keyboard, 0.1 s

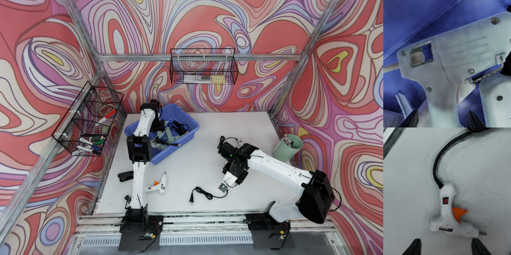R 202 776 303, 1 100 0, -75 1 67, 51. L -220 820 635, 3 99 12, 100 -4 8, 52. Camera 886, 0 77 63, 100 0 0

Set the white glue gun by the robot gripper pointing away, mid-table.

R> a1 f8 s1 x1 L> a1 r10 s2 i1
